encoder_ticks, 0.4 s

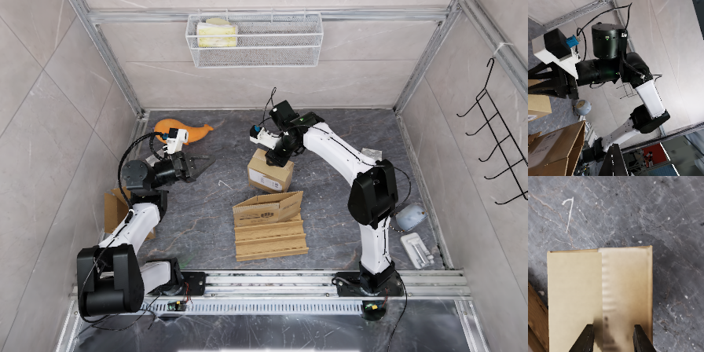R joints 34 117 106 -59 -12 -26, 374 -6 154, 17 37 -91, 89 -46 -2, 33. L joints 4 67 29 58 76 -89, 268 164 307, 29 -95 9, -36 -2 93, 0. Camera -150 13 922, 51 1 -86, 0 -100 -1
2439,3375,3257,1380,1908,1749,33,2098,2814,2382,2706,2917,1039,0

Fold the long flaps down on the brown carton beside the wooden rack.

2440,3365,3239,1377,1910,1741,31,2101,2802,2372,2758,2901,1020,0
